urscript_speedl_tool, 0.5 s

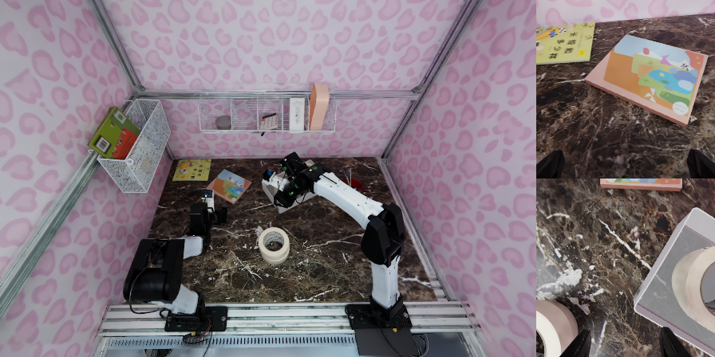R 41 730 488, -41 89 23, 49 0 87, 51. L -236 805 501, 0 46 89, 100 6 -3, 92. Camera 879, 0 78 63, 100 1 0

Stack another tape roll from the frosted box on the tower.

speedl(in_tool([0.010, 0.144, 0.070, -0.02, 0.01, 0.00]), a=5) # right
rq_move(111) # right
speedl(in_tool([0.000, 0.000, 0.000, 0.00, 0.00, 0.00]), a=5) # left
rq_move(0) # left
